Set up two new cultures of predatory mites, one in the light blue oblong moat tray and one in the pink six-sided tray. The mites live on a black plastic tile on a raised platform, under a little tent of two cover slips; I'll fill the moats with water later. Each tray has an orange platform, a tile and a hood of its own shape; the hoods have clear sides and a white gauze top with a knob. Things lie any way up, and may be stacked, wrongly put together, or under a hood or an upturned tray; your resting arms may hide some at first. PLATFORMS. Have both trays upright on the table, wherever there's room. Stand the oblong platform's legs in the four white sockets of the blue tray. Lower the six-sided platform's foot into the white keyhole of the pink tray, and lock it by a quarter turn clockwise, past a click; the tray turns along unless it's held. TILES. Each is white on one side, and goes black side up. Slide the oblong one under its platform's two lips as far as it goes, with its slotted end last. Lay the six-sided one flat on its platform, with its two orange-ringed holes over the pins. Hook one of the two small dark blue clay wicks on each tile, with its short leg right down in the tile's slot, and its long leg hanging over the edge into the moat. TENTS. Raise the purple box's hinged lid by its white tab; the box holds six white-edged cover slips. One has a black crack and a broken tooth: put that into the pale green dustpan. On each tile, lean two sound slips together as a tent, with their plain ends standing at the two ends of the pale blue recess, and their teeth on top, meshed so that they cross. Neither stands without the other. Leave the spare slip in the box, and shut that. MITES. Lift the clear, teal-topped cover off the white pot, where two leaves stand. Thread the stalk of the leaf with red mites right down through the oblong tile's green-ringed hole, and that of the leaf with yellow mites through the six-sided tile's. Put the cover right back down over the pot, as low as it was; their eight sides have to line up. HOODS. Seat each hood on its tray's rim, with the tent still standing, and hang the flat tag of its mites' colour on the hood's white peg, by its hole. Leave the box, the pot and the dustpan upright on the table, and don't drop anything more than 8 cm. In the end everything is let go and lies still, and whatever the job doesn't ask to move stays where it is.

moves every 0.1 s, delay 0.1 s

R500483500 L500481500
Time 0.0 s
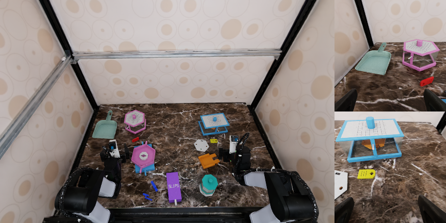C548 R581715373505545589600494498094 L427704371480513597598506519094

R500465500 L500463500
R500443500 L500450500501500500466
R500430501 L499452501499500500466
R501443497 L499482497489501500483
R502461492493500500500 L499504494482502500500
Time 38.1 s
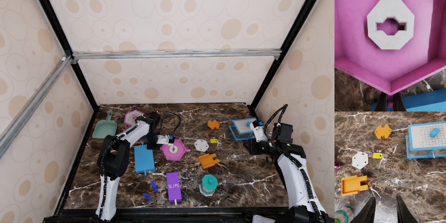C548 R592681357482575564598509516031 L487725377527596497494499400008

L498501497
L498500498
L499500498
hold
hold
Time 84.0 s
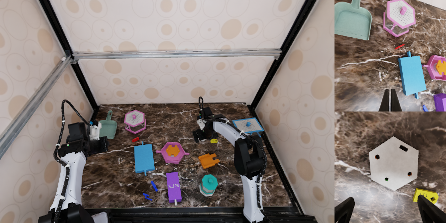C548 R549721392495596528596497527093 L426686360524575561594467504000

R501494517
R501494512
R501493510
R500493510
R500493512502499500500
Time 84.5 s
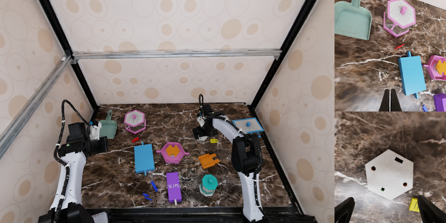C548 R549721396495596527596497527093 L426686360524575561594467504000

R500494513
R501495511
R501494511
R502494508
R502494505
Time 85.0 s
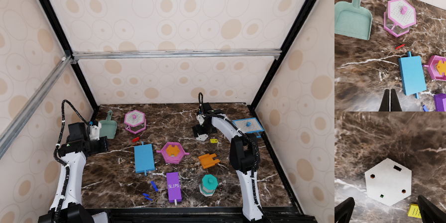C548 R549721399495596528596497527093 L425686360524575561594467504000

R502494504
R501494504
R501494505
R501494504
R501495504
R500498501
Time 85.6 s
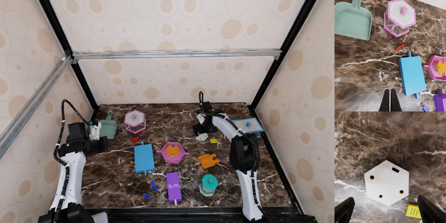C548 R549720400495596529596497527093 L425686361524575561594467504000

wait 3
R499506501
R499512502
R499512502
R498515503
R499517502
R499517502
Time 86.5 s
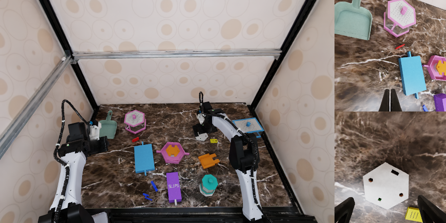C548 R549721401495596529596496528093 L426686360524575561594467504000

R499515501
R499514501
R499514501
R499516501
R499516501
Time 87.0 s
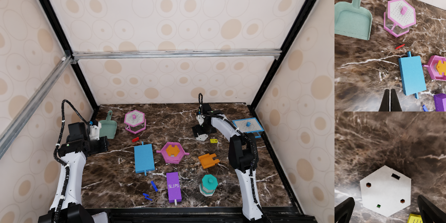C548 R549725402495596529596496528093 L426686360524575561594467504000

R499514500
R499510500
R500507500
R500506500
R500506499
